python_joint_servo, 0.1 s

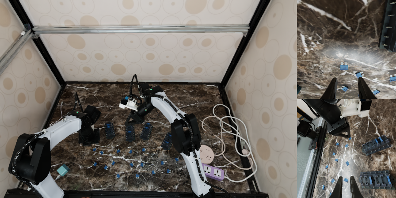R joints 27 132 119 -72 -55 -48, 352 28 161, -33 76 -57, 87 1 -49, 14. L joints -17 102 67 -56 0 -28, 294 217 58, -1 0 -100, 19 -98 -1, 34. Camera -100 -74 929, 62 -1 -79, -2 -100 -1
right.servo_j([0.476, 2.299, 2.076, -1.255, -0.959, -0.829])
right.gripper.move(0.014)
left.servo_j([-0.292, 1.783, 1.173, -0.977, -0.004, -0.481])
left.gripper.move(0.034)

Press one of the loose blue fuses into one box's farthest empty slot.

right.servo_j([0.476, 2.299, 2.076, -1.253, -0.959, -0.829])
right.gripper.move(0.013)
left.servo_j([-0.278, 1.777, 1.088, -0.856, -0.007, -0.451])
